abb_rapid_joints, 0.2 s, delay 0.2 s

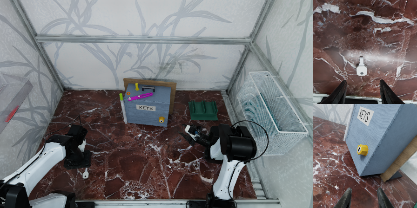R joints -7 113 26 72 -61 -36, 362 -200 101, 58 80 -11, 77 -50 40, 37. L joints -9 67 40 -59 -1 -16, 180 279 76, 7 2 -100, 12 -99 -1, 51. Camera -151 -43 902, 65 -2 -76, -1 -100 2
T_ROB_R: MoveAbsJ [-7.0,112.7,25.8,72.3,-60.6,-36.3], vmax, fine, tool0;
T_ROB_R: g_MoveTo 36.5;
T_ROB_L: MoveAbsJ [-8.7,67.1,40.5,-59.4,-1.0,-16.5], vmax, fine, tool0;
T_ROB_L: g_MoveTo 51.3;

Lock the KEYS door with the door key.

T_ROB_R: g_MoveTo 37.1;
T_ROB_L: MoveAbsJ [-7.6,66.5,36.5,-59.4,-0.1,-15.8], vmax, fine, tool0;
T_ROB_L: g_MoveTo 51.5;
